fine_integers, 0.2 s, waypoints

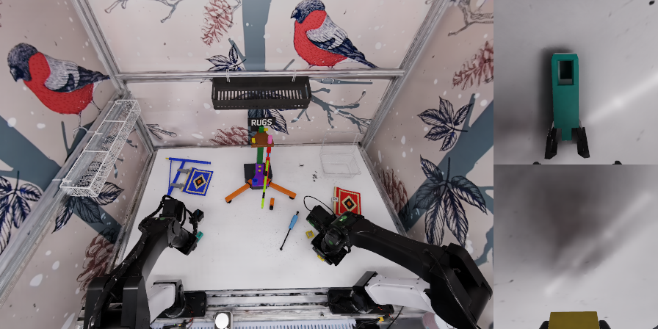R 138 -205 52, 0 0 -100, -75 -66 0, 25. L 191 279 50, 17 -15 -97, -54 -84 3, 37. Camera -126 65 876, 65 -1 -76, -2 -100 -1
13780,-20516,5191,28646,-12894,8,2521,19149,27862,5008,29107,-8503,3119,3728

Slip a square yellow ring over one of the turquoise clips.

13722,-20569,5236,28576,-12879,52,0,20905,27671,3233,29210,-8514,3889,3846
